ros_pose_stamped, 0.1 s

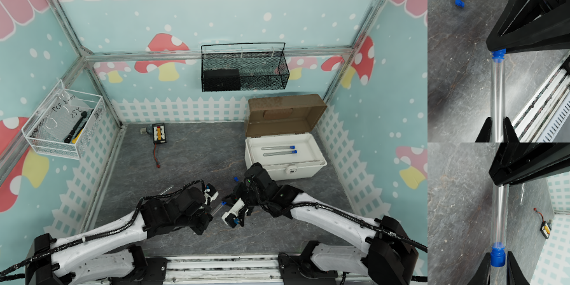R 196 -19 151, 18 72 -67, 50 51 69, 13. L 137 49 153, 25 -54 -81, -67 -69 26, 13. Camera -108 29 884, 62 0 -78, -1 -100 -1
right_pose: {position: {x: 0.1963, y: -0.0190, z: 0.1505}, orientation: {x: -0.278, y: -0.870, z: -0.407, w: 0.025}}
right_gripper: {position: 0.0135}
left_pose: {position: {x: 0.1368, y: 0.0487, z: 0.1530}, orientation: {x: 0.894, y: -0.323, z: 0.218, w: 0.222}}
left_gripper: {position: 0.0133}

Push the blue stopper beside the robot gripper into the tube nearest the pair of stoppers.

right_pose: {position: {x: 0.1916, y: -0.0134, z: 0.1515}, orientation: {x: -0.281, y: -0.868, z: -0.408, w: 0.025}}
right_gripper: {position: 0.0000}
left_pose: {position: {x: 0.1389, y: 0.0497, z: 0.1531}, orientation: {x: 0.895, y: -0.320, z: 0.221, w: 0.219}}
left_gripper: {position: 0.0000}
